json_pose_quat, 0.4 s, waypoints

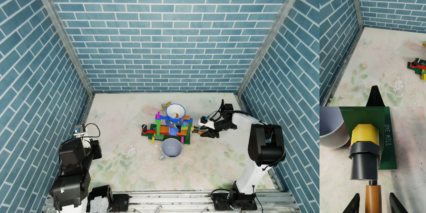R 351 -199 86, 10 70 -71, 99 -13 1, 43. L 187 343 296, 84 18 -51, 21 -98 0, 0. Camera -126 62 903, 64 -1 -77, -1 -100 1
{"right": {"position": [0.351, -0.199, 0.086], "rotation": [0.249, -0.694, -0.610, -0.290], "gripper": 0.043}, "left": {"position": [0.187, 0.343, 0.296], "rotation": [0.052, -0.865, -0.091, -0.490], "gripper": 0.000}}

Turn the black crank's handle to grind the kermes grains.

{"right": {"position": [0.349, -0.196, 0.079], "rotation": [0.251, -0.699, -0.606, -0.286], "gripper": 0.044}, "left": {"position": [0.186, 0.343, 0.296], "rotation": [0.049, -0.865, -0.090, -0.492]}}
